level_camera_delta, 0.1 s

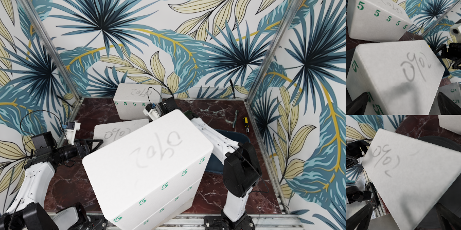R -108 664 428, -76 64 8, 53 55 64, 94. L -325 675 397, 69 33 64, 67 -62 -41, 94. Camera 877, 1 78 63, 100 -2 0

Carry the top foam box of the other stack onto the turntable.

R501511490493496500500 L496496497499499498500
